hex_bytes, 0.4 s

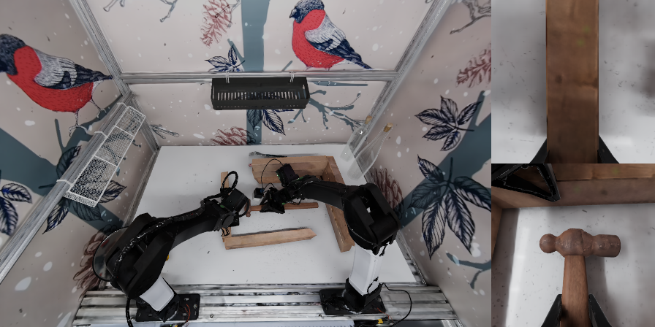R 69 752 384, -67 74 -3, -5 0 100, 24. L -85 764 343, -7 91 40, 99 3 10, 34. Camera 798, 0 77 64, 100 1 0

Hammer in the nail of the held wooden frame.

73F8079017FC8077E0FFF7FA7FE803800800800FFF
